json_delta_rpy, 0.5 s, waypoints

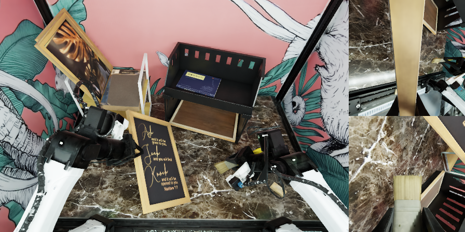R 221 -163 185, 34 53 -78, 54 57 62, 37. L 198 168 304, 34 -53 -78, 7 -81 58, 14. Camera -120 52 880, 63 0 -77, 1 -100 0

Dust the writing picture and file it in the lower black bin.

{"right": {"position": {"x": 8.0, "y": -20.9, "z": 1.7}, "rotation": {"roll": 0.1, "pitch": 0.3, "yaw": -4.5}, "grip": 0.00}, "left": {"position": {"x": -4.6, "y": -8.5, "z": 27.0}, "rotation": {"roll": 38.0, "pitch": -22.1, "yaw": -61.5}, "grip": 0.00}}
